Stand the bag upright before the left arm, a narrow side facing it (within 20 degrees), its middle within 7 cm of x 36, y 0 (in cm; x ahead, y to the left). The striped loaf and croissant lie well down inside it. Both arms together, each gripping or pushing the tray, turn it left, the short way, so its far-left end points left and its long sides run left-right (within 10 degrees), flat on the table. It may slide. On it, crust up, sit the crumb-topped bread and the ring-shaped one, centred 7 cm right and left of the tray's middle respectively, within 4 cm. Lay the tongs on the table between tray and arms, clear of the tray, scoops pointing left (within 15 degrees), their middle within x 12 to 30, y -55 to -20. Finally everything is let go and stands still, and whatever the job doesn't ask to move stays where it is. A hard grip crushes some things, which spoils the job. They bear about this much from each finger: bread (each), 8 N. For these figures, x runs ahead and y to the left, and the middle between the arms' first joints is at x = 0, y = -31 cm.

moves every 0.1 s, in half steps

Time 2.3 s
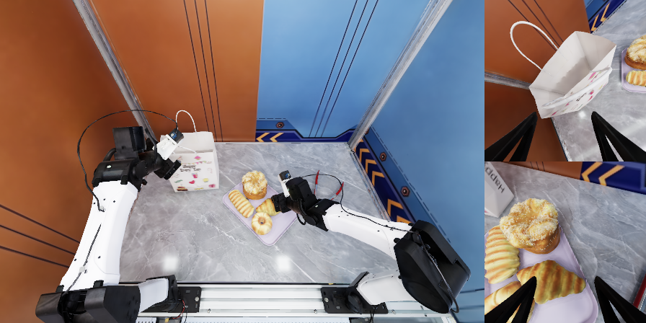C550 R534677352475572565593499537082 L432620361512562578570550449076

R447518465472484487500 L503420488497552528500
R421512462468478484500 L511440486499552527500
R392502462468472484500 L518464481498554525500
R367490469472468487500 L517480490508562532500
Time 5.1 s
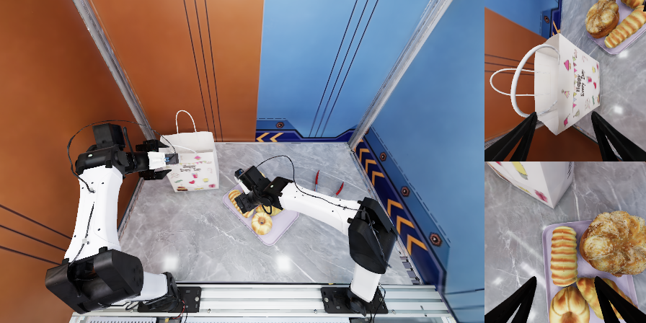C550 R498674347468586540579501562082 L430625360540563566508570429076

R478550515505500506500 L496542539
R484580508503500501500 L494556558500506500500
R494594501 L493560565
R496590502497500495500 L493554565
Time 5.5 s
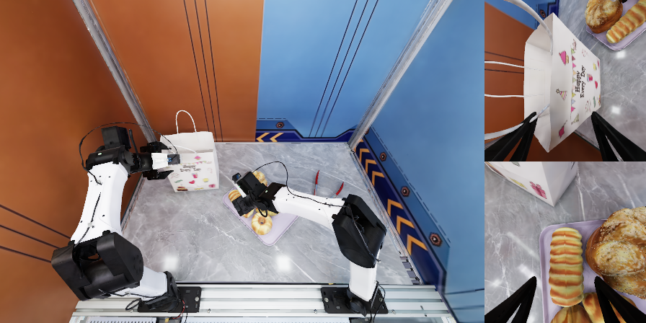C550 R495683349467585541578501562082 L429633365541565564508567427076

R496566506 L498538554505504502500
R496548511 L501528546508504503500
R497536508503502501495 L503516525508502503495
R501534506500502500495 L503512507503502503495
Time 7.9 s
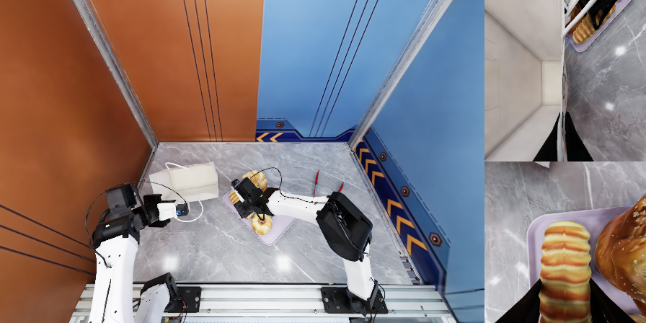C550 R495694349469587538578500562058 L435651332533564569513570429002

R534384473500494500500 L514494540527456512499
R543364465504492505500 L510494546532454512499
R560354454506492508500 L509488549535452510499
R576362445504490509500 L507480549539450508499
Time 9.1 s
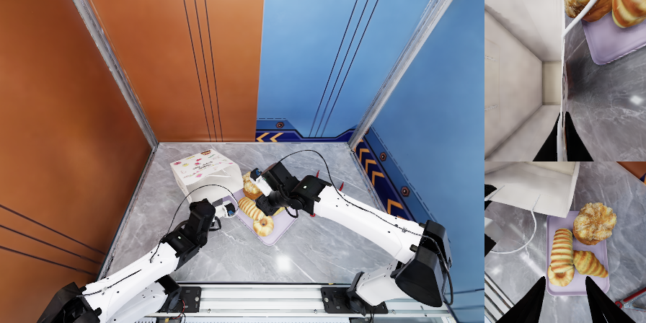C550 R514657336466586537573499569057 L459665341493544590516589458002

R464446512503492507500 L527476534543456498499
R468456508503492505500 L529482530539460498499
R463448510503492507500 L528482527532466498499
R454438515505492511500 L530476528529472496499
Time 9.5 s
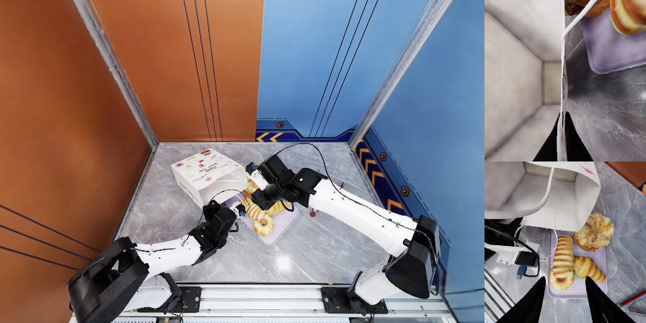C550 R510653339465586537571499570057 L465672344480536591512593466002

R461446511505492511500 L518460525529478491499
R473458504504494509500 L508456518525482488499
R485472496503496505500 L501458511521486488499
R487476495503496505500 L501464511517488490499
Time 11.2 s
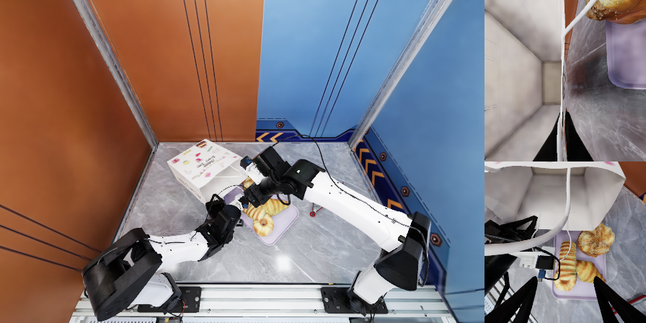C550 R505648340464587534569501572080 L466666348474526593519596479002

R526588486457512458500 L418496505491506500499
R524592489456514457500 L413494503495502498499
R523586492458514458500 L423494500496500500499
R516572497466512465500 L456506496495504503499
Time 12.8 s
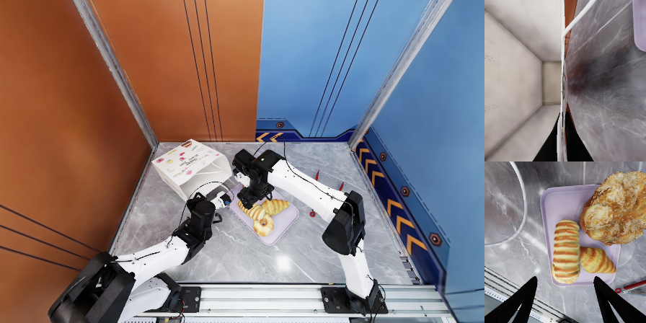C550 R505666340492599508575501566080 L450665348473529592520595476002

hold
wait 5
R492514510505500502500
R485528520511500504500
R487560519507500501500
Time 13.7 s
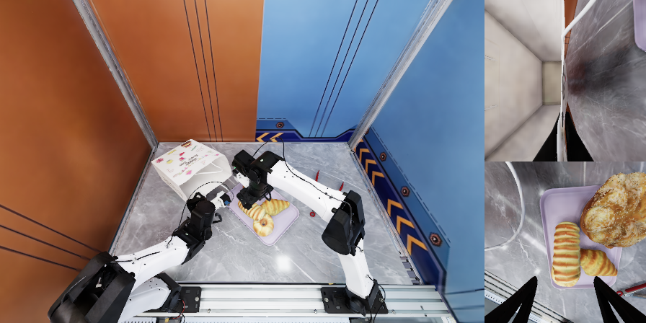C550 R505667341491599509575501566080 L450665348473529592520595476002

R493582514505500497500
R494582511505500496500
R493578510
R492564510504500500500
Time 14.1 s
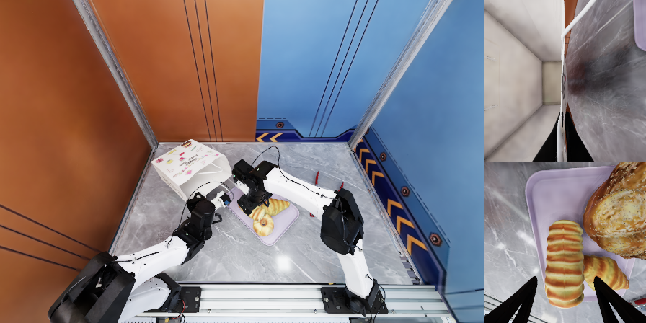C550 R506679341494599508575499566080 L450665348473529592520595476002

R493554508
R494542507502500499495
R497538503502500499495
R497530503501500497495
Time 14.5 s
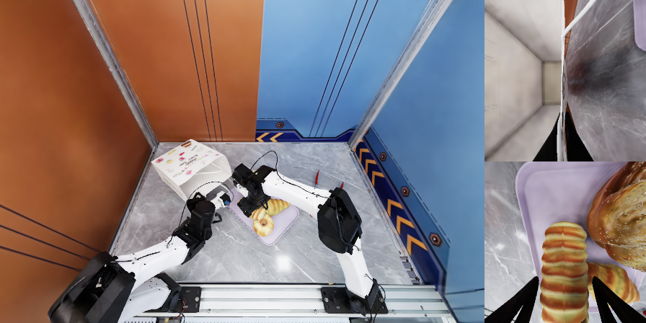C550 R505685342494599509575499566076 L450665348473529592520595476002

R500522500501500497495
R498514501502500499495
R498510501502500499495
R500510500502500499495
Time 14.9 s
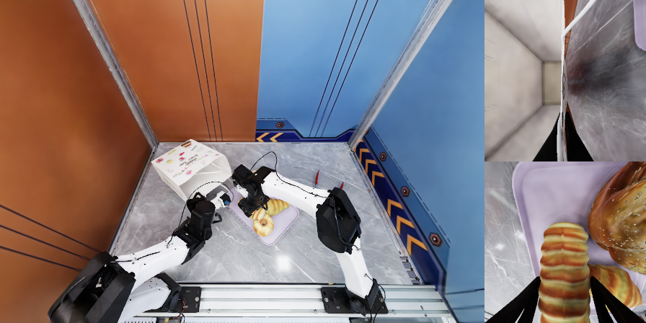C550 R505687342494599508575499566070 L450665348473529592520595476002

R500510500502500499495
R502510499501500497495
R502506499501500497495
R500504500501500497495
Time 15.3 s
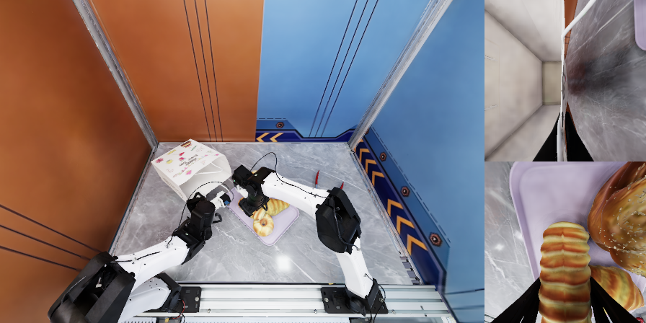C550 R505688342494599509575498566062 L450665348472528592520595476002

R503504501501500497495
R503504501500500500495
hold
hold
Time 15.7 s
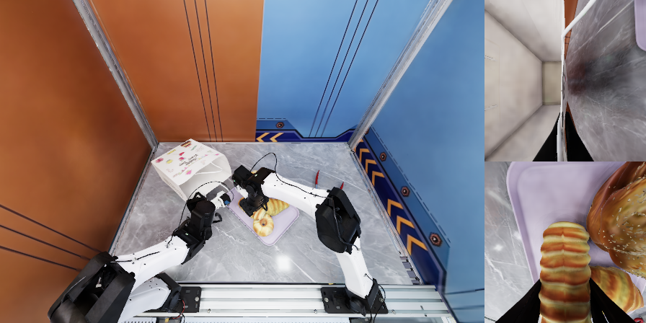C550 R505688342495599509576498566058 L450665349472528592520595477002

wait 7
R507480490497498497500
R513460485493498494500
R504428494500498500500
R491396504506498508500
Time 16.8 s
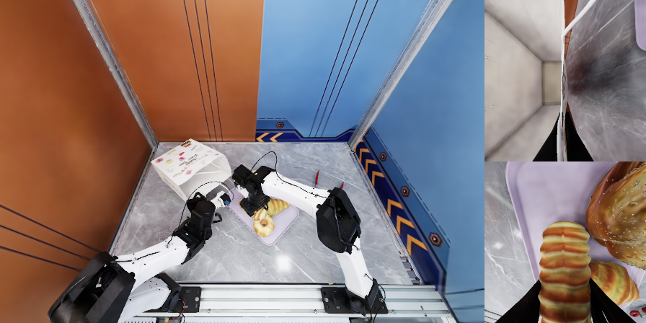C550 R507686341497600508576497566058 L450665349472528592520595477002

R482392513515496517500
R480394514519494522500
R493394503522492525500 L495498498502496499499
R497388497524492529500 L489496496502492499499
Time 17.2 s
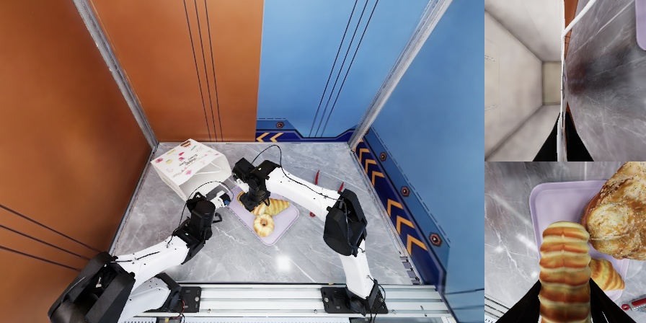C550 R505676342490599513575498567058 L450665348472528592520595477002

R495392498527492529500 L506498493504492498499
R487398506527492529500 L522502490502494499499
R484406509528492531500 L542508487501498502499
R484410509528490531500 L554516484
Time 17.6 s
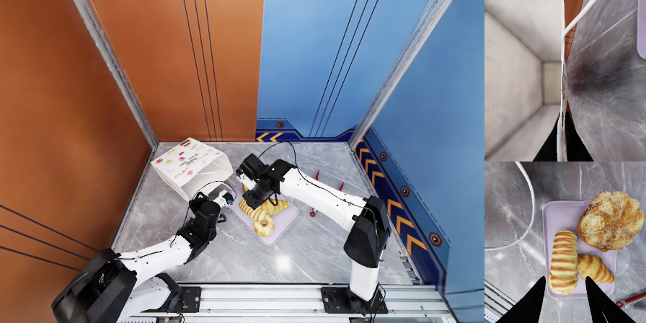C550 R506665341480595522573499569057 L454664348470526592522595480002

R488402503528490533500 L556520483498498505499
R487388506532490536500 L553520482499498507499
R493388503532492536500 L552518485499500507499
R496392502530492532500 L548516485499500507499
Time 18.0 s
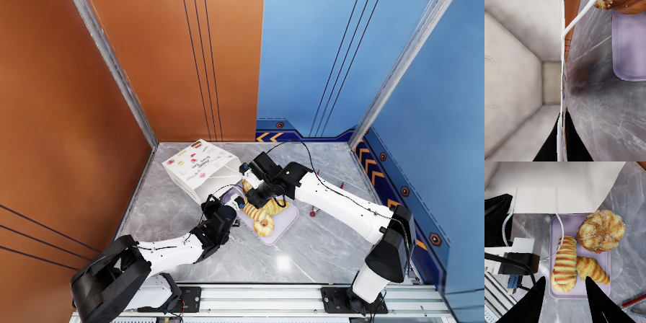C550 R506656340468590531570500571057 L465665346472525593520596480002

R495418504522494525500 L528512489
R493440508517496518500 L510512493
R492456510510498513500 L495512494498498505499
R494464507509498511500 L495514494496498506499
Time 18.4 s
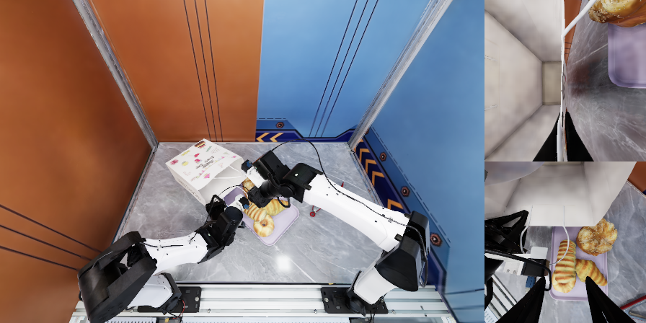C550 R506651340464586535569500572057 L468665345472524593521596481002

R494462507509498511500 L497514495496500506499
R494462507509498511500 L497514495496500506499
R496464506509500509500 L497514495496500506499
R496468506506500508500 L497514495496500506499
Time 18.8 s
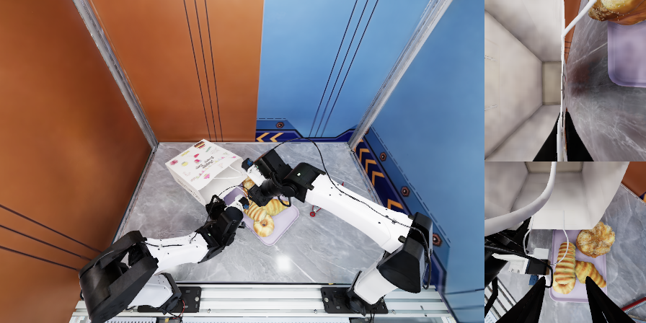C550 R506649340461585537569500573057 L467665345472524593520596481002

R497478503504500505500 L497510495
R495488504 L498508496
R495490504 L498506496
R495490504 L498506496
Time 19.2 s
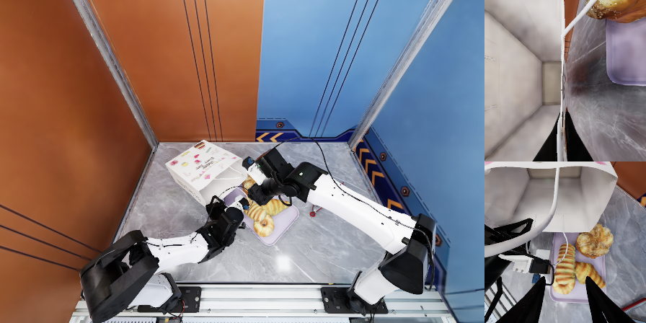C550 R506647340460584538569500573057 L467666345471525593519596480002

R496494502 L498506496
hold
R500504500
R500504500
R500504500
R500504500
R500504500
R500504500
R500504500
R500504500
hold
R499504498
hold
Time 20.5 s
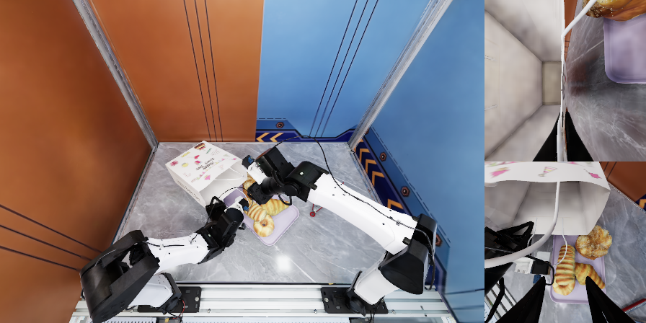C550 R506646341459583538569500573057 L467667345471525592518596479002

R511530491487504486524 L490498507497506499499
R525554482474508472524 L478498515495512498499
R525578482463510462513 L451494518494512496499
R525594482457514454500 L432478525498508490499
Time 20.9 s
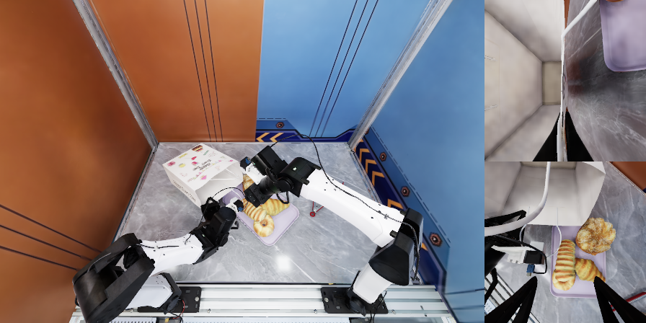C550 R506651341468590531570500571080 L460669346471529591515596475002

R521600484457514454500 L431470523503504488499
R521594484459514453500 L439470521506502489499
R514580487465512461500 L472478515505504491499
R506568493472510469500 L496482511506508493499
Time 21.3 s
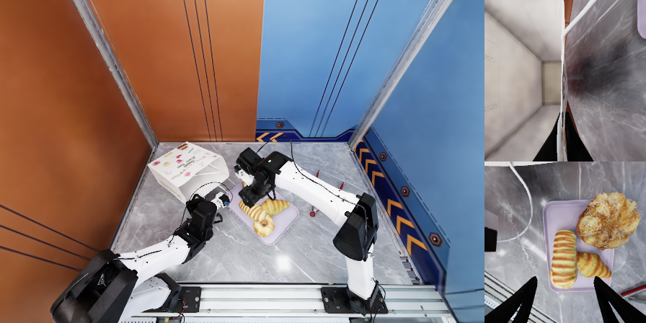C550 R505664343486598516574500567080 L448667348468530590518595475002

R508546490480506476500 L512484508506510493499
R514528483487504482500 L512482508507508492499
R517516479491502486500 L510482507507506492499
R515510480493502490500 L510480507507506492499
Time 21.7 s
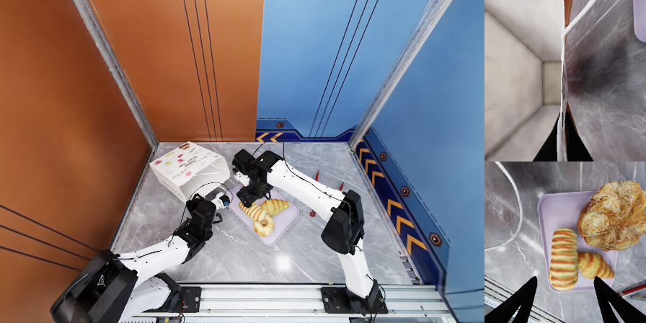C550 R505668343491599512575499566080 L449667348470530591518595475002

R514510483494502492500 L509482505507504492499
R513510485494502492500 L506488504505502496499
R511510486494502492500 L503494503
R508508490495500494500
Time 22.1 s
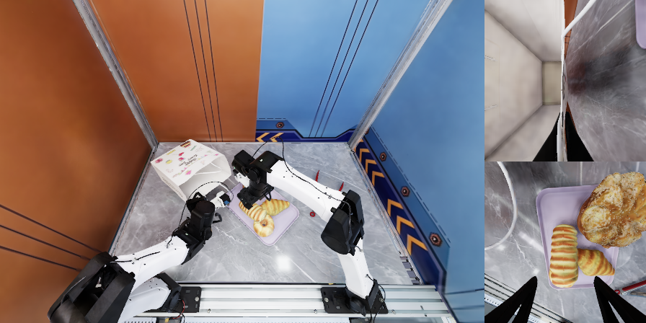C550 R506668341494599510575498566080 L450665348472528592520595477002

R506508493
R504506498
R501506502
R501506502
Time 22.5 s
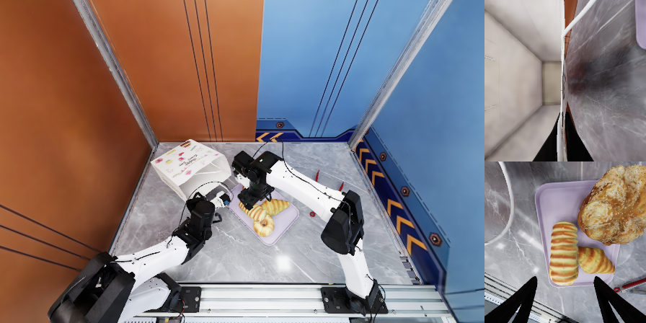C550 R506668341495599509575498566080 L450665348472528592520595477002

R501506502
hold
hold
hold
R489516509504500505500
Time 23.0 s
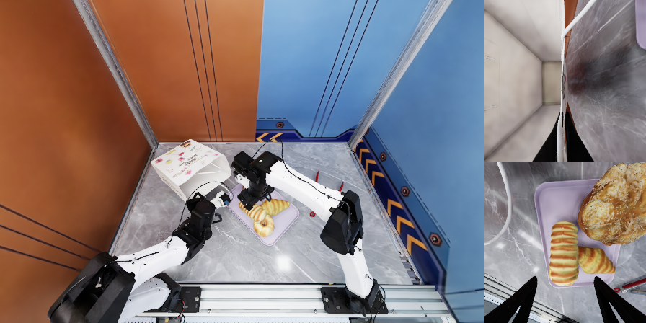C550 R506669341495599509575498566080 L450665348472528592520595477002

R480530518507502510500
R481556515503502507500
R484570514503502505500
R487570510
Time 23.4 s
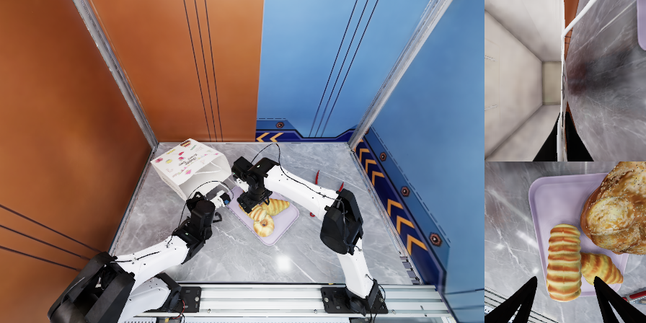C550 R506677341495599509575498566080 L450664349472528592521595477002

R491572509500502504500
R491558509
R489544509501502506500
R490532507500502504495
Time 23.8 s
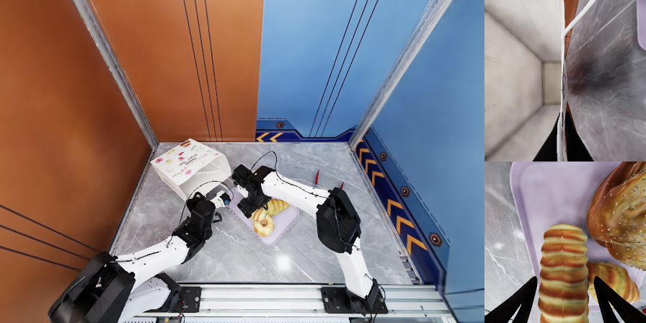C550 R506687341496600508575498566080 L450665349472528592520595477002

R493528503499502503495
R494520501499502503495
R497514499499502503495
R496508500499502503495
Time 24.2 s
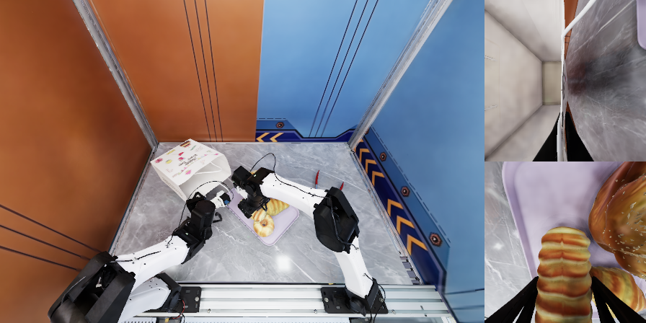C550 R506689342496600508575498566072 L450665349472528592520595477002

R496504500499502503495
R497504499499502503495
R498504501499502503495
R498504501499502503495
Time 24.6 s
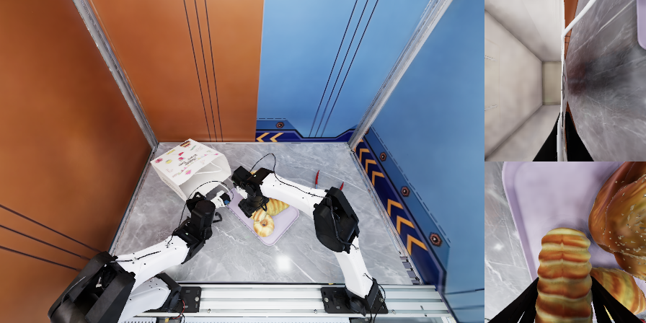C550 R505689342495600508576498565066 L450665349472528592520595477002

R497502499499500503495
R499502498498500501495
R499502498498500501495
R499500498500500500495
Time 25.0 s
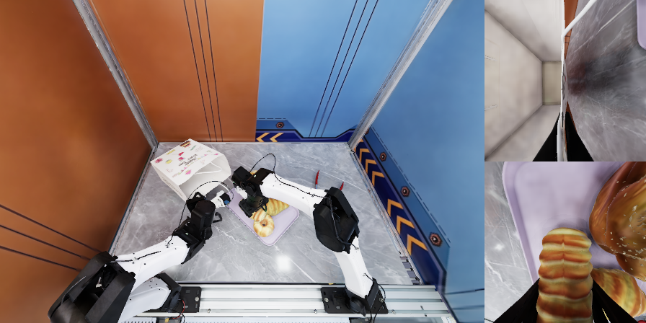C550 R505690342495600508576498565060 L450665349472528592520595477002

hold
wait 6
R504500498
R505500496497500499500
R505492496
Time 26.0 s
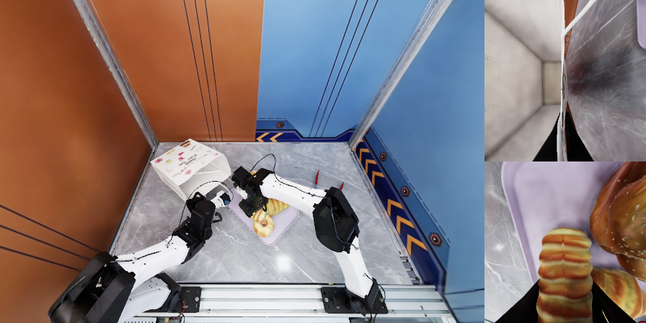C550 R505690342495600508576499565058 L450665349472528592520595477002

R505484496
R501478497
R499470498500500500500
R497472499
R498476501
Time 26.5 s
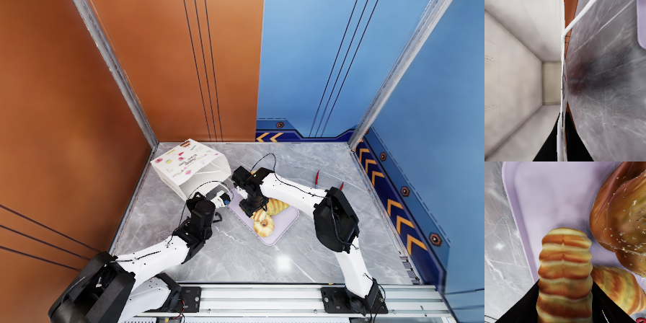C550 R506689341496600507576499565058 L450665349472528592520595477002

R497478503
R497478503
R495478504
R495478504
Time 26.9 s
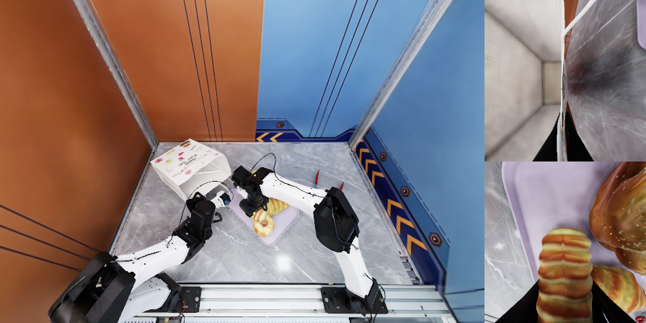C550 R506688341496600507576499565058 L450665349472528592520595477002

R496480506
R498486505
R499490503
R498492501
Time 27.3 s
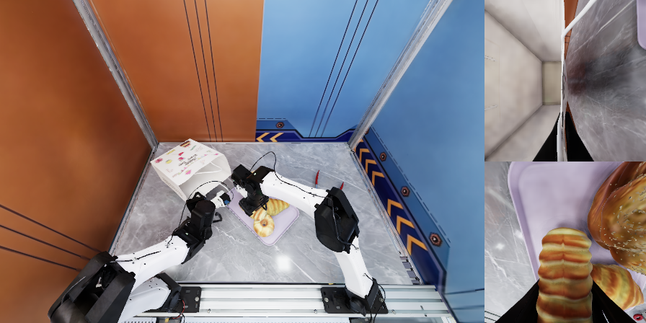C550 R505687341496600507576499565058 L450665349472528592520595477002

R498492501
R499494503
R499494503
R498494501
R498494501
R498494501
R498494501
R498496501
R499496503
R498496501
R498496501
R498496501
hold
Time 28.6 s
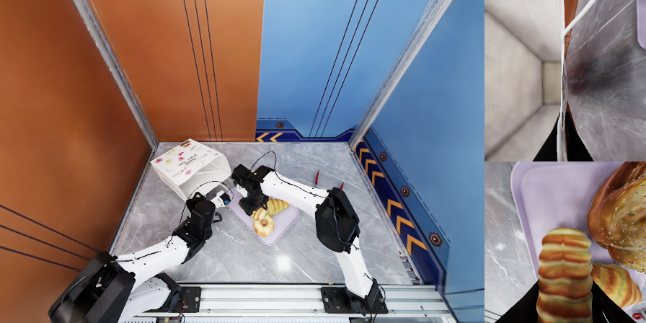C550 R505686342495600508576499565058 L450665349472528592520595477002

hold
hold
hold
R486494513512496512500
R471484524524494524500
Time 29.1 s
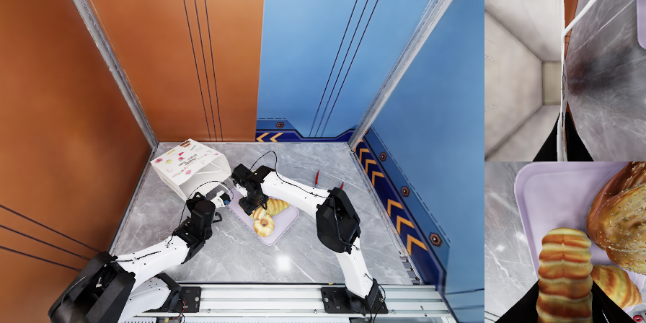C550 R505686342494599509576499565058 L450665349472528592520595477002

R474476521530490532500
R478470515534488535500
R483470510536488534500
R480470509536488534500
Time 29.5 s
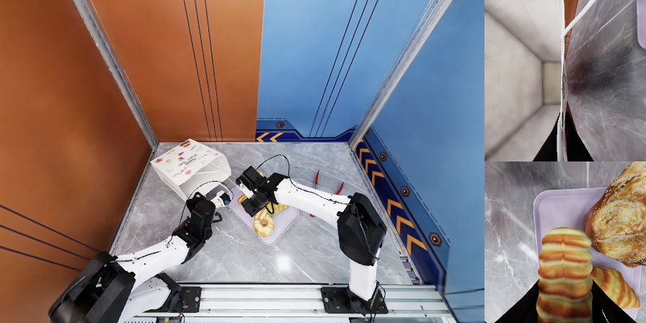C550 R505681342477594524574500568058 L450665349472528592520595477002

R484474508535488532500
R487478506532488531500
R496490500527490525500
R498496496520492519500
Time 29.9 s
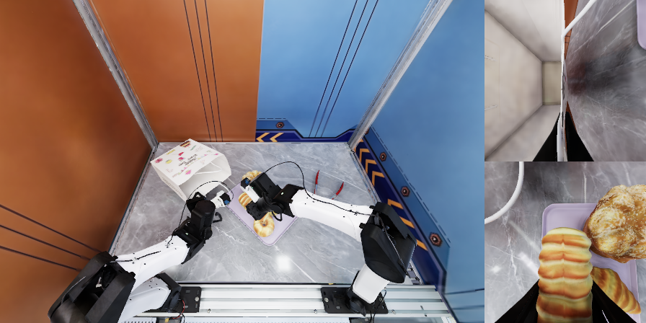C550 R506678340465587535571501571058 L450665349472528592520595477002

R492498502515494513500
R490500507510494508500
R489500509507496506500
R492504506503496503500
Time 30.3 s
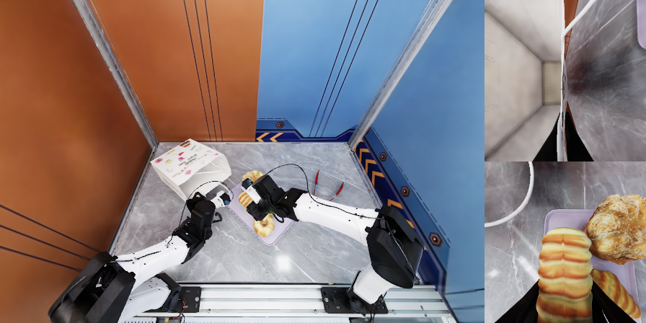C550 R505677340461584538570500571058 L450665349472528592520595477002

R495508503
R496508500
R496510502
R497510499
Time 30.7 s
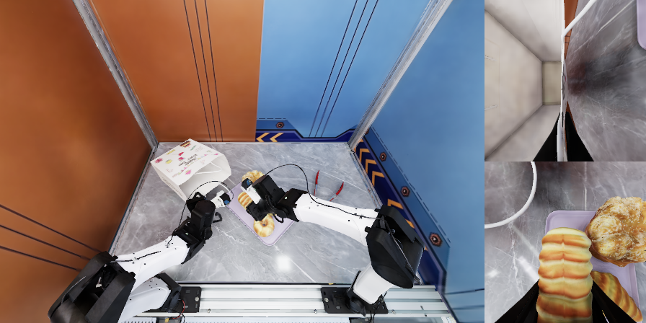C550 R505677341460583538569500572058 L450665349472528592520595477002

R500508500
R500508500
R502508499
R502508499
R502508499
R502506499
R500506500
R500506500
R500506500
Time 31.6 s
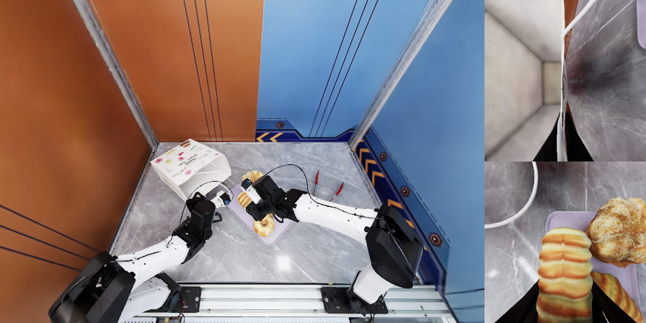C550 R505678341459583538569500573058 L450665349472528592520595477002

R500504500
hold
hold
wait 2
R509490491496500495500 L495498498502498499499
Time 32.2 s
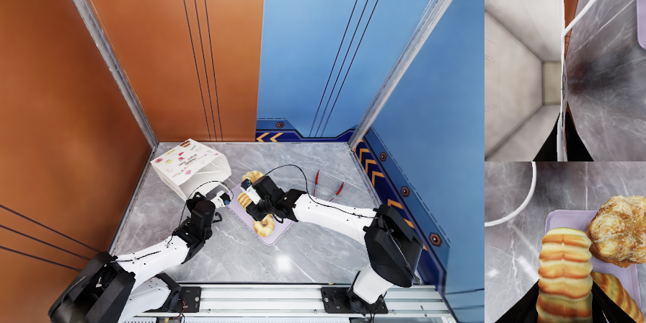C550 R505678341460583538569500573058 L450665349472528592520595477002

R517480485492500493500 L490498498504494498499
R517448485492500493500 L503498492504494498499
R509412491 L517500490504492498499
R505386496 L537504485504494500499
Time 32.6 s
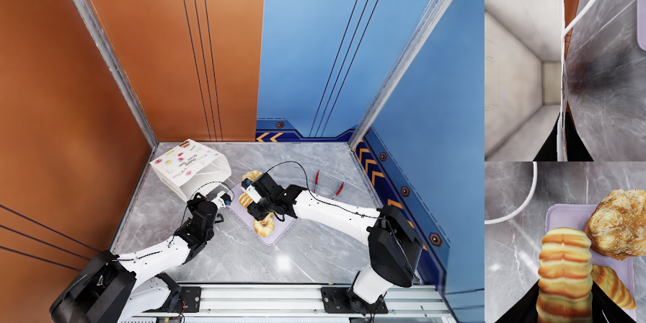C550 R506676339464587534569500573058 L450665348470528591521595478002

R506376493 L551506485
R507372492504500505500 L555506486503496501499
R507374492504500505500 L553504486503496503499
R505386496505500506500 L549504486503498503499
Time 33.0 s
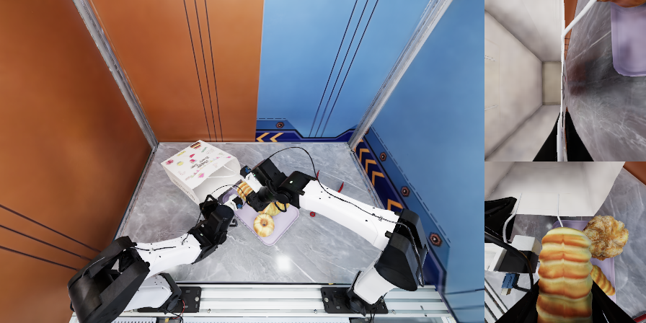C550 R504658340462585536569500573058 L463666346473526593519596478002

R504398498507500506500 L542504487
R506430495504500505500 L521502493
R508454494 L505500496
R499478503 L492502497
